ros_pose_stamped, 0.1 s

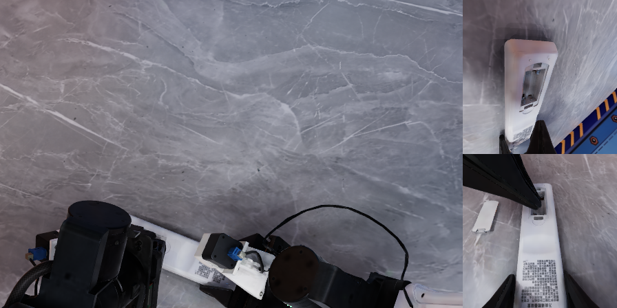R 247 -18 16, 51 63 -59, 76 -65 -4, 48. L 294 49 55, 35 -44 -82, 76 -38 53, 0. Camera 150 -3 768, 30 -10 -95, -32 -95 0
right_pose: {position: {x: 0.2466, y: -0.0176, z: 0.0160}, orientation: {x: -0.814, y: -0.364, z: -0.403, w: 0.206}}
right_gripper: {position: 0.0481}
left_pose: {position: {x: 0.2939, y: 0.0490, z: 0.0551}, orientation: {x: 0.830, y: 0.473, z: 0.046, w: 0.293}}
left_gripper: {position: 0.0000}

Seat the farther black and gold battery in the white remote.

right_pose: {position: {x: 0.2466, y: -0.0176, z: 0.0160}, orientation: {x: -0.814, y: -0.365, z: -0.403, w: 0.207}}
right_gripper: {position: 0.0042}
left_pose: {position: {x: 0.2788, y: 0.0587, z: 0.0552}, orientation: {x: 0.837, y: 0.479, z: 0.050, w: 0.262}}
left_gripper: {position: 0.0340}
